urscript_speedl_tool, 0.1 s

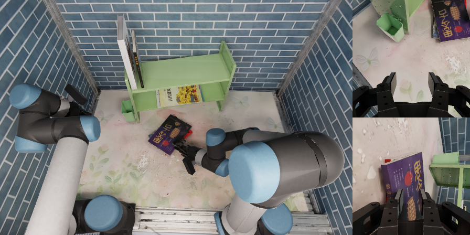R -13 933 447, -69 45 57, -31 -89 34, 24. L -361 694 460, 26 91 32, 72 3 -69, 47. Camera 1000, -1 83 55, 100 2 0

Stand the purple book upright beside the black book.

speedl(in_tool([0.034, -0.030, -0.020, 0.00, 0.10, -0.11]), a=5) # right
rq_move(183) # right
speedl(in_tool([0.000, 0.000, 0.000, 0.00, 0.00, 0.00]), a=5) # left
rq_move(113) # left
